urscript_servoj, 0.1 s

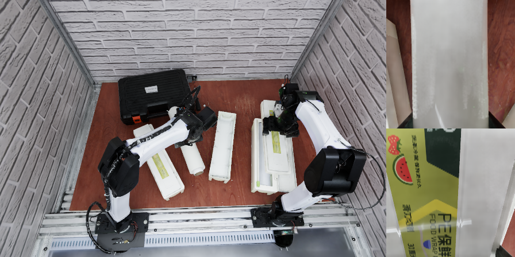R joints -3 93 81 -75 0 5, 303 -322 146, 6 -1 -100, -14 -99 0, 88. L joints -48 109 92 -64 -22 -64, 309 54 121, 37 15 -92, 30 -95 -4, 64. Camera -98 44 878, 51 -3 -86, -4 -100 1
servoj([-0.0511, 1.6204, 1.4216, -1.3065, 0.0048, 0.0810]) # right
rq_move(25) # right
servoj([-0.8380, 1.8984, 1.6066, -1.1212, -0.3922, -1.1142]) # left
rq_move(86) # left

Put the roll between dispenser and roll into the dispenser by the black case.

rq_move(132) # right
servoj([-0.8996, 1.9991, 1.7609, -1.1267, -0.3650, -1.0155]) # left
rq_move(195) # left
